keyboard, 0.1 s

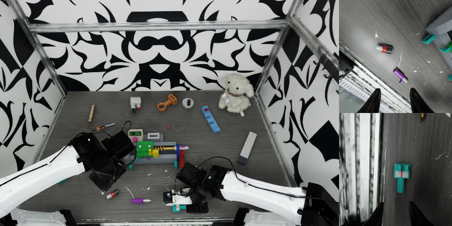R 71 794 218, -25 97 -3, -8 1 100, 36. L -199 699 278, -2 99 10, 64 -6 77, 39. Camera 861, 0 77 64, 100 0 0

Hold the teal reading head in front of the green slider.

L> a8 f4 w10 q3
